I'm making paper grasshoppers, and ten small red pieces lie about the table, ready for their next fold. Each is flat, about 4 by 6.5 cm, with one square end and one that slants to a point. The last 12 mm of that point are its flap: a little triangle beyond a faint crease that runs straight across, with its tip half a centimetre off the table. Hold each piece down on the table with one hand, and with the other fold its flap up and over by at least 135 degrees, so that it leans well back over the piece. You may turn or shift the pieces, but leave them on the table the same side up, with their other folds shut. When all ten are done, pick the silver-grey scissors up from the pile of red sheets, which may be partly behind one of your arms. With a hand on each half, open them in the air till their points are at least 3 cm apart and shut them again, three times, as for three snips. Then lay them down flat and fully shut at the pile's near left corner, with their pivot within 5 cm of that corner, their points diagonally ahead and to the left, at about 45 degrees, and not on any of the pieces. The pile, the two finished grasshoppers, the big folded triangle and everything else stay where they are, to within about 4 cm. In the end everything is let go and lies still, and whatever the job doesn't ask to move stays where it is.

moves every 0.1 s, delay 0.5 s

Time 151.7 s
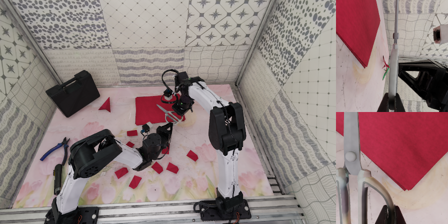C552 R515677386484597517566497575009 L505677371543511590506401510008

R493489499498486503492 L489495496501514500492
R494492502497482503492 L488498495500517501492
R496496501496480503492 L490501493499518501492
R497499501496478503492 L490503492498519502492
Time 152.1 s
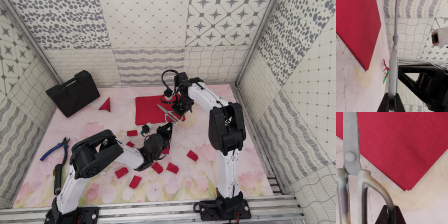C552 R515677387485597518568497573009 L504678371540511591506401510008

R498499497496482504492 L494503491498516502492
R498498496496482503492 L496503490499515502492
R497498497496481503492 L495502490499515502492
R495498499496480503492 L492503491499516502492
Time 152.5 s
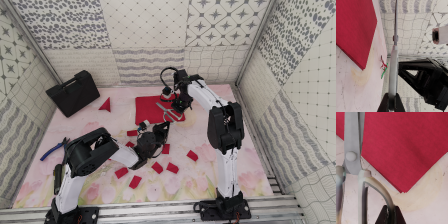C552 R514675389484597519562495579009 L501676372549509587505400507008

R495500498495480503492 L492503491499517502492
R496500495495484503492 L496503490498513502492
R496499491495488503492 L499503489498510503492
R497499489495491503492 L501503488498507503492
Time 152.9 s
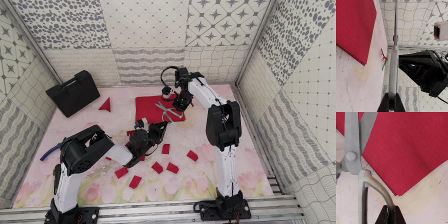C552 R514675391482597516552495586009 L498676371560509580505400507008

R496499489496492503492 L501503489499506503492
R496499489496492503492 L501503489499505503492
R495499489496493503492 L501503489499505503492
R495499490496494503492 L501503491499504502492
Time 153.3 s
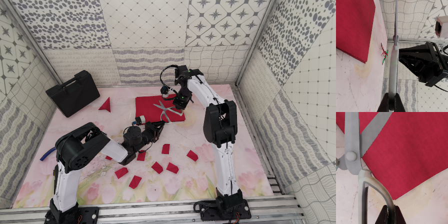C552 R514675394481597514542495591009 L495676372568509573506400507008

R496499491496496503492 L502504494499503502492
R496499493497497503492 L502504496500502502492
R495501493497499503492 L502505497
R494501494497499503492 L501505498
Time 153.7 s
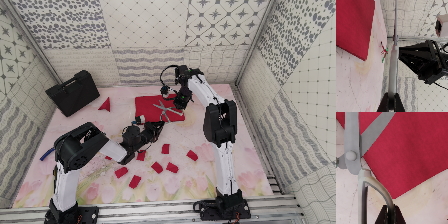C552 R514675394480597513539496592009 L495676371569509571506400507008

R494501494497500503492 L501505498
R494501494497500503492 L500505498
R495501492497504503492 L503505499499497502492
R495501489497508502492 L506505499499493502492
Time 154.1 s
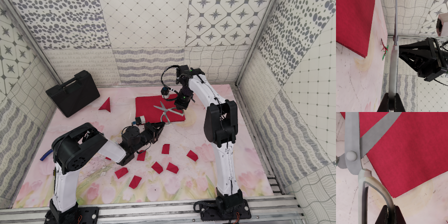C552 R515674393480597511535496594009 L496675370571509570506400507008

R495501485497516502492 L510505502499484502492
R496497481499522502492 L515502503500477501492
R496489480502526500492 L518497507503472500492
R494484483504528499492 L518494512504470499492
R491485486504524499492 L512494514504473498492
R490490487503519499492 L507497513502477498492
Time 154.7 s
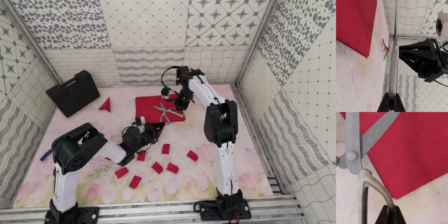C552 R514676393479597510537498593009 L495676370570511570507401508008

R491493490502512499492 L503500510501484498492
R495493493503507498492 L501501508501488497492
R495493494502506498492 L500500508501492497492
R495492495502506499492 L500499508501494496492
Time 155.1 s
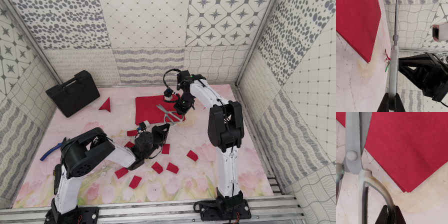C552 R515677387480597512560502580009 L502677369551513585509401510008

R496491500502498499492 L495498506501504496492
R497491505502490499492 L490498504500512496492
R497491510503482499492 L486498502500520496492
R498493514502475499492 L483500500500524498492
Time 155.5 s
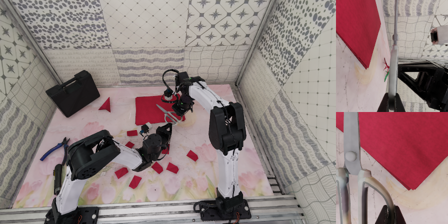C552 R514677385481597514566502575009 L504677369541513590509401510008

R500496515502471499492 L485502499499526498492
R502497514501470499492 L487503497499528498492
R502497509501475499492 L492504496499524498492
R502497505500479499492 L495503495499519499492
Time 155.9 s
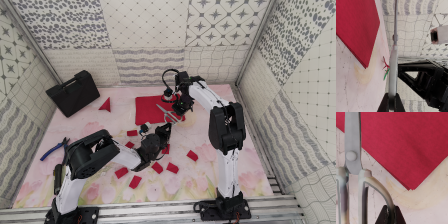C552 R514676386481597514564501577009 L502676370545512588508401509008

R502497499500487499492 L501503495499511499492
R501497496500493500492 L503503495499505499492
R500498489500505500492 L509503496499494500492
R499498485500514500492 L514503498499485500492
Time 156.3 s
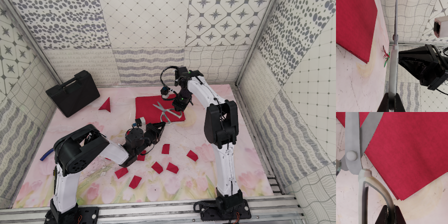C552 R512676392478597511544500590009 L495676370565511575509401507008

R500494486501513500492 L512501501499484499492
R498488489503515499492 L511496506502481498492
R496485492504516499492 L510495510503481498492
R496487491504517498492 L510496511502480498492
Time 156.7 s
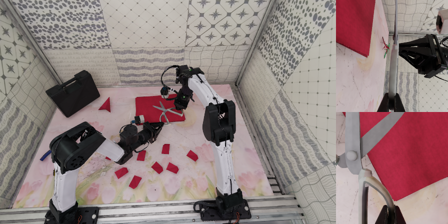C552 R513676393477597508534500594009 L494676370573511567509401507008

R497488493504513498492 L508496510502484497492
R496489493504512498492 L506497510502485497492
R496490492504512498492 L506498510501485497492
R497490491504513497492 L508498509501483496492
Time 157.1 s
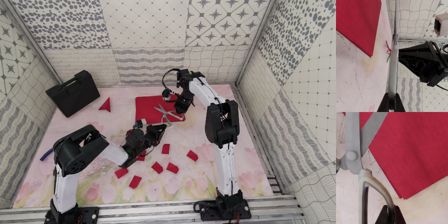C552 R514678389477597507545504589009 L497677368565514575510401510008

R498489490504512497492 L508497509501484496492
R498489493504508496492 L505497509501487496492
R499490495504504496492 L502498508501492496492
R500491497504502496492 L501499506501495496492
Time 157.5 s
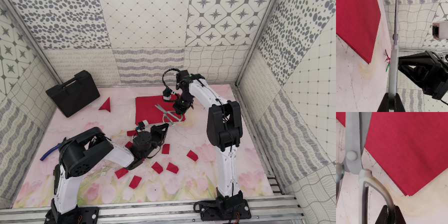C552 R514677387478597511557504582009 L500677369554514583510401510008

R500492497504502496492 L503499505501496495492
R500492497504502496492 L502499505501496496492
R500492498504502496492 L502499506501496495492
R500491498504501496492 L502499506501496495492
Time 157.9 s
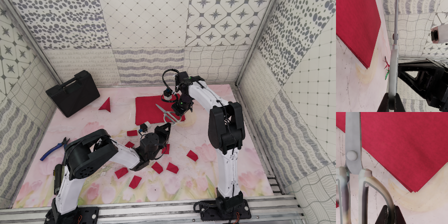C552 R513677385479597513566504575009 L502677370544513589510401510008

R500491498504501496492 L502499506501496495492
R500491498504502496492 L502498506501497496540
R500491498504502496492 L502499506501497496540
R502491501505502496492 L501498503501497496540
R514490516510505495492 L498498500501497496525
R520492525511507495492 L494495494501497496519
R520497525510507495492 L490492490501497495507
R514501520508505495492 L484491481501497495500
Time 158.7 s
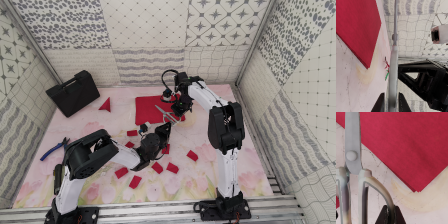C552 R511677382478597509564507576009 L503677370543513589510401510032

R507502514506502496492 L482486473501498495500
R491503507504500497492 L477477474502498493500
R477503503502498499492 L472470480504497492500
R464507500 L469471487504496491500
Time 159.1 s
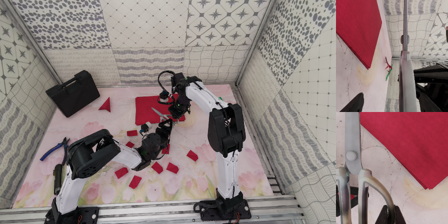C552 R510674379478597509564507577009 L503678370543514589510401510071

R453512498500497500492 L469476490504496492500
R453517500 L473478493503497492500
R456525501498499500492 L474478493503497493500
R459529501498499500492 L475477494503497493500
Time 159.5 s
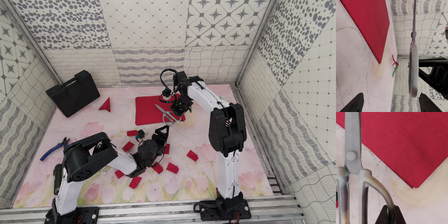C552 R512674383482597516567500575009 L498681362543517588513402513071

R459530502 L473478494503497493500
R469523502 L480480497503498493500
R470523503 L476481495503498493500
R471523503500499500492 L472481492503498493500
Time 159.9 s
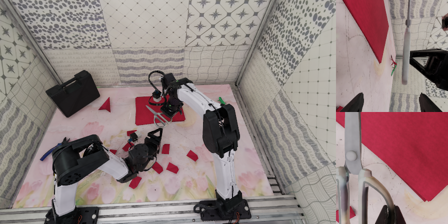C552 R499675381481597517564499577009 L490679357543517589513402512071

R476530503 L465481488503498493500
R481536500 L464479488504499493500
R489534499 L466479489504499493500
R494532498 L470480491504499493500
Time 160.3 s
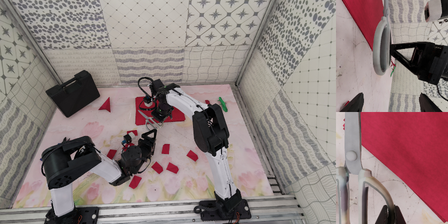C552 R489682380482597515563500578009 L484677355542516589512401512071

R494529497 L476480492504499493500
R494524497 L485482495504500494500
R494521496497499499492 L487484496503500495500
R494520495497499499492 L487485496503500495500
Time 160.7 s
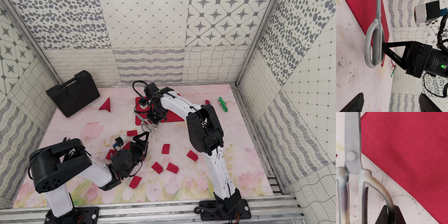C552 R483687381481597517563499578009 L475676351541516590512401513071

R495520494497499498492 L485487495503499496500
R495520494497499498492 L486488495503499496500
R495520493496498498492 L487488496503499496500
R496520493496498498492 L487487497503499495500
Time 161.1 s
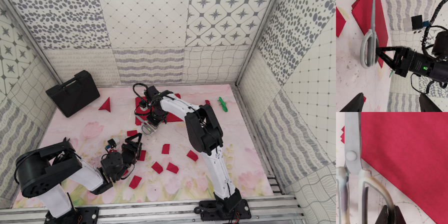C552 R483691381480596518563499577009 L468675348542515590510401512071

R496521493496498498492 L487486497503499495500
R496520493496499498492 L489486497503499496500
R496520493496499498492 L492487498503499496500
R496520493496498498492 L494489499503499496500
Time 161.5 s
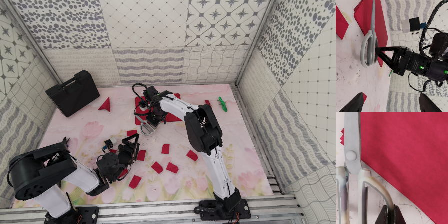C552 R482691381480596518564498577009 L466674347542515590510401512071

R497520494496498498492 L495493499502499497500
R498517494497498498492 L494493499502499497500
R498509496 L494493499502499497500
R499501498 L495493500502499497500
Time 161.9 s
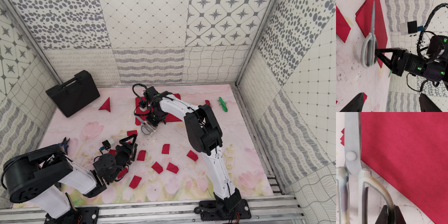C552 R482692381480596518564498577009 L463673346542515590509401512071

R499498500 L498492500502499497500
R499498500 L500493500
R499498500 L500496500
hold
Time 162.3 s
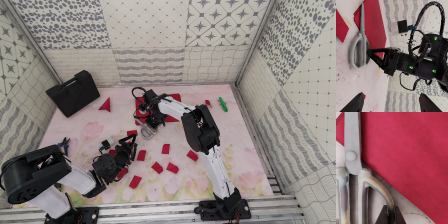C552 R481696380482597515563499577009 L463672346542513590508401511071

hold
hold
R500499500500500500514
R500499500500500500514
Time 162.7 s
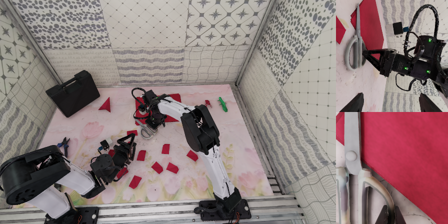C552 R481697379482597515563500578009 L462671346542511590506401509071

R500499500500500500512
hold
hold
hold
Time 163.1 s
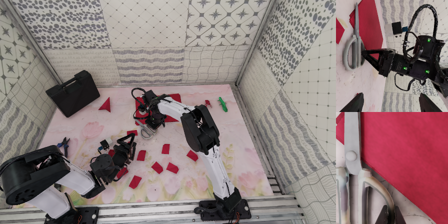C552 R481697379482597515563499578009 L462670346542510590505401509071

R500496500
R500493500
R500485500
R500477500
R499466501
R500458501
R501457500
R501458498
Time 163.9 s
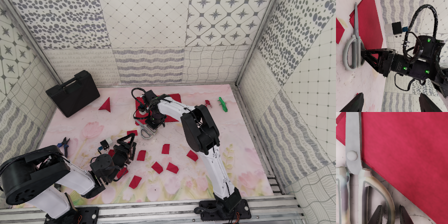C552 R481697379482597515563500578022 L462670346542510590505401509071

R502468496
R503477496
R503484496
R501487498
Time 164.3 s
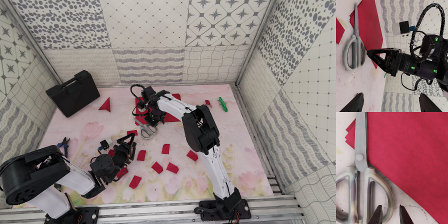C552 R481692380482597515563500578022 L462670346541510590505401509071

R500486500
R499486501
R499486501
R499489501
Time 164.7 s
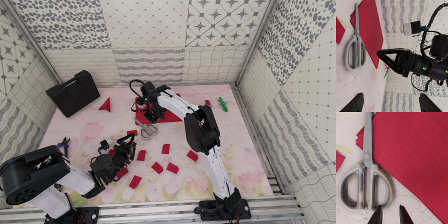C552 R481685380483597514563500578022 L462671346541511590505401509071

R500494500
hold
R500503499
R500503499
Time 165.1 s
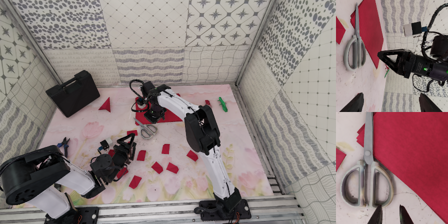C552 R481684379483598514563500578022 L462671346541511590506401509071

R500503499
R500503500
R500503500
R501503500
